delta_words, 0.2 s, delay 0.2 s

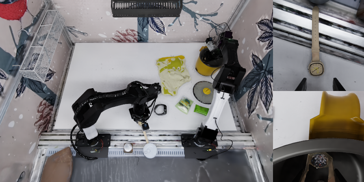R 482 853 690, -10 92 37, 97 0 26, 42. L 15 859 252, 7 94 -33, -96 -3 -30, 37. Camera 931, -1 89 46, 100 1 0

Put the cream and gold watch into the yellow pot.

R right 2 up 2 tipaway 0 close 7 L right 0 close 1
